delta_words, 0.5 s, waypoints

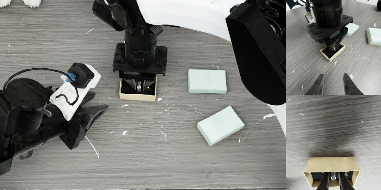R 5 706 394, 0 99 -11, 100 -1 -9, 18. L -79 644 316, 64 49 59, 68 0 -74, 31. Camera 733, 1 89 46, 100 -2 0

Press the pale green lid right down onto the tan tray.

R right 13 up 52 away 3 tipaway 1 close 1 L right 0 tipaway 0 open 1
